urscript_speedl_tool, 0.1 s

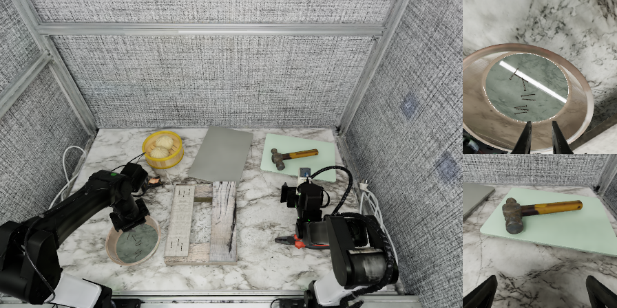R 242 798 517, 7 42 90, 100 -5 -6, 92. L -305 792 360, -1 100 -3, 83 3 56, 18. Camera 872, 0 77 64, 100 0 0

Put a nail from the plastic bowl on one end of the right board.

speedl(in_tool([0.000, 0.000, 0.000, 0.00, 0.00, 0.00]), a=5) # right
rq_move(0) # right
speedl(in_tool([-0.005, -0.009, 0.162, -0.02, -0.08, 0.04]), a=5) # left
rq_move(205) # left
